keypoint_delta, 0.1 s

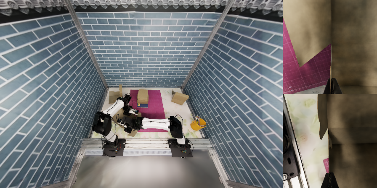R -139 774 242, -52 84 16, 31 0 95, 2. L -105 785 377, 29 96 -7, -31 2 -95, 2. Camera 884, 1 76 64, 100 -1 0

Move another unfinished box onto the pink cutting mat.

R501500500501500506499500497 L500507505494501503491502494
